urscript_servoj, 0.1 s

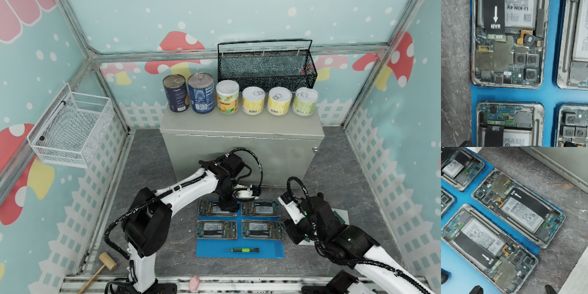R joints 36 47 37 -38 0 0, 207 -158 151, 54 38 -75, 58 -82 0, 41. L joints -42 111 86 -52 10 49, 297 11 83, 4 -28 -96, -100 0 -4, 57. Camera -91 35 908, 62 3 -78, 2 -100 -3
servoj([0.6283, 0.8231, 0.6446, -0.6674, -0.0038, -0.0029]) # right
rq_move(144) # right
servoj([-0.7269, 1.9414, 1.5061, -0.9098, 0.1781, 0.8616]) # left
rq_move(99) # left

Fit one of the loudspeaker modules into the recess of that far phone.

servoj([0.6303, 0.8060, 0.6461, -0.6783, 0.0111, 0.0043]) # right
rq_move(145) # right
servoj([-0.7249, 1.9474, 1.5183, -0.9683, 0.1685, 0.8555]) # left
rq_move(111) # left
